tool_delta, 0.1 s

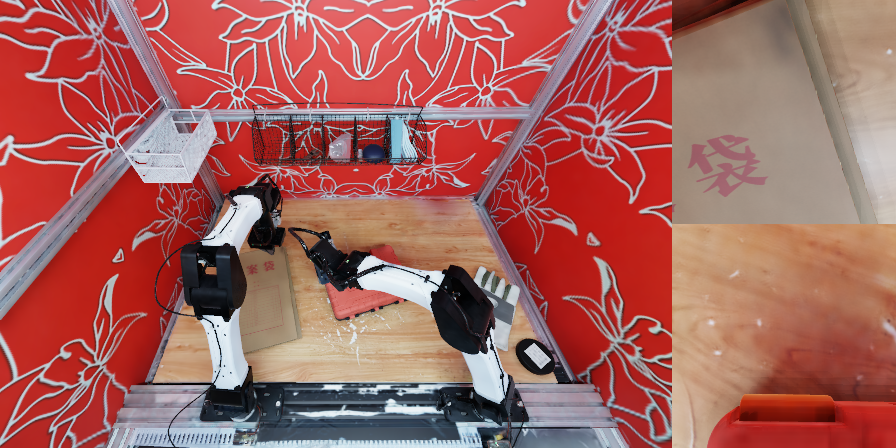R -22 715 422, -17 80 58, 95 -3 32, 57. L -214 680 459, 0 100 -1, 100 0 -9, 0. Camera 787, 0 76 65, 100 1 0

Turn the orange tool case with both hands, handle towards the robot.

R499511468502495501459 L500500500
